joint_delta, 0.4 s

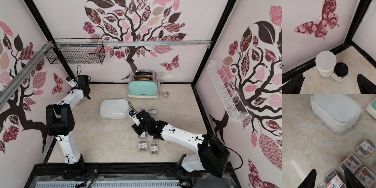R joints 50 78 46 -14 2 0, 246 -21 143, 48 52 -71, 75 -66 2, 50. L joints 3 117 91 -21 -45 -38, 514 441 188, 47 73 -50, 85 -53 3, 90. Camera -129 -60 899, 64 0 -77, -1 -100 -1

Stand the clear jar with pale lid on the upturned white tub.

R504506501499486497501 L511529512490490496501
